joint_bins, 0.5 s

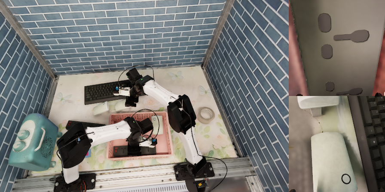R joints 32 124 108 -46 -18 -51, 418 22 109, 19 49 -85, 98 -9 17, 87. L joints -63 111 76 -58 8 29, 133 -9 29, -14 -2 -99, -99 5 14, 75. Camera -119 -46 904, 57 -4 -82, -9 -100 -1

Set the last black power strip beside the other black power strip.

127 125 137 115 128 127 244 128 128 128 128 128 128 208
